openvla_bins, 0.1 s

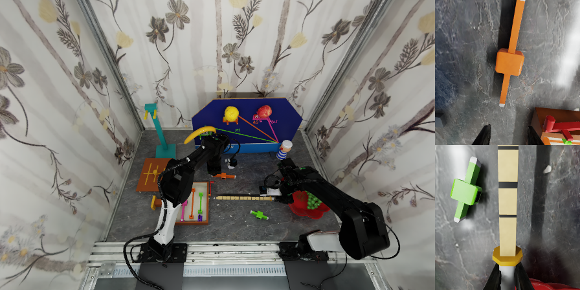R 284 260 858, -20 62 76, 0 -78 63, 14. L -19 141 953, -2 60 80, 8 80 -59, 38. Camera 912, 1 -63 -78

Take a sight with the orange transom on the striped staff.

128 128 128 128 128 128 0 131 127 130 128 131 131 100
